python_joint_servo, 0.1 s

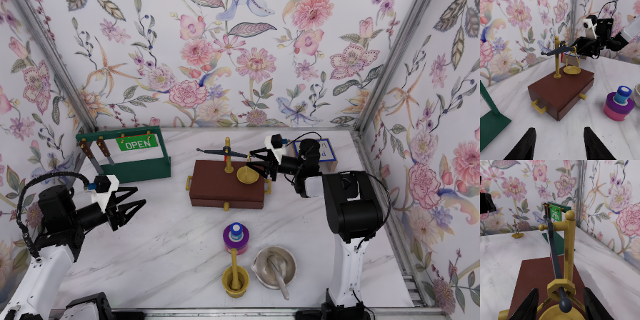R joints 7 117 62 51 -69 -4, 443 -94 170, 25 97 -2, 97 -25 -1, 44. L joints 16 56 29 0 67 24, 276 224 211, 60 -78 -18, -79 -61 1, 48. Camera -144 -53 865, 64 0 -77, -1 -100 0
right.servo_j([0.119, 2.049, 1.085, 0.882, -1.198, -0.068])
right.gripper.move(0.044)
left.servo_j([0.280, 0.977, 0.505, -0.003, 1.162, 0.422])
left.gripper.move(0.048)

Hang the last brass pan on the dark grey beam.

right.servo_j([0.094, 2.036, 1.074, 0.883, -1.228, -0.075])
right.gripper.move(0.045)
left.servo_j([0.298, 0.967, 0.497, -0.012, 1.156, 0.421])
